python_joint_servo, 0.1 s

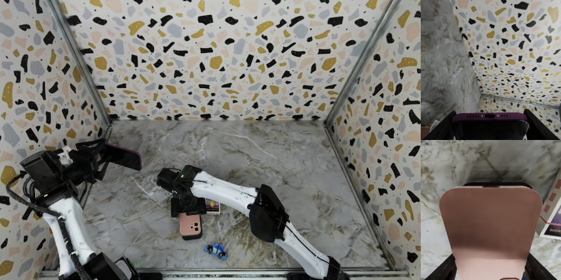R joints 63 143 130 -77 -3 55, 221 127 52, -2 2 -100, 12 -99 -2, 74. L joints 40 65 54 -20 58 -65, 315 387 304, 90 -37 -24, 23 -7 97, 71. Camera -138 62 889, 65 -1 -76, 0 -100 1
right.servo_j([1.098, 2.490, 2.275, -1.349, -0.046, 0.962])
right.gripper.move(0.074)
left.servo_j([0.697, 1.128, 0.949, -0.351, 1.017, -1.131])
left.gripper.move(0.071)

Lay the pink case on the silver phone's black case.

right.servo_j([1.109, 2.484, 2.231, -1.342, -0.029, 0.963])
right.gripper.move(0.055)
left.gripper.move(0.055)
